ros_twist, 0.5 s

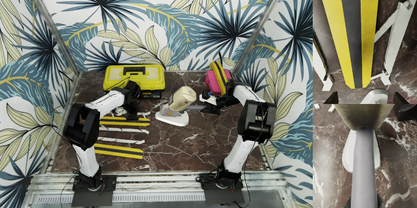R 352 -248 109, 8 73 -67, 99 -11 -1, 25. L 341 113 63, 9 -26 -96, 99 -7 11, 66. Camera -140 24 891, 56 -2 -83, -2 -100 1

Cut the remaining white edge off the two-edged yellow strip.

right_twist: {linear: {x: -0.003, y: -0.013, z: -0.027}, angular: {x: -0.17, y: -0.04, z: 0.06}}
right_gripper: {position: 0.000}
left_twist: {linear: {x: -0.015, y: 0.005, z: -0.048}, angular: {x: 0.07, y: 0.15, z: -0.03}}
left_gripper: {position: 0.066}
